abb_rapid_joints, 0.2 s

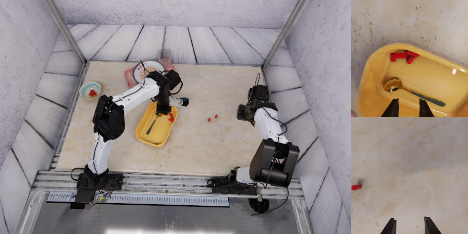R joints -10 80 55 -41 0 -1, 316 -364 122, 41 -7 -91, -17 -99 0, 29. L joints -40 125 110 -71 3 48, 335 20 105, 3 -8 -100, -100 -6 -2, 21. Camera -165 -37 951, 48 1 -87, 3 -100 1
T_ROB_R: MoveAbsJ [-10.3,80.2,55.1,-40.9,0.4,-1.1], vmax, fine, tool0;
T_ROB_R: g_MoveTo 29.5;
T_ROB_L: MoveAbsJ [-39.7,125.1,110.4,-71.3,3.3,47.8], vmax, fine, tool0;
T_ROB_L: g_MoveTo 20.8;

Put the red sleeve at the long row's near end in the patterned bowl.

T_ROB_R: g_MoveTo 29.7;
T_ROB_L: MoveAbsJ [-39.5,126.6,110.7,-71.0,3.7,48.6], vmax, fine, tool0;
T_ROB_L: g_MoveTo 20.9;
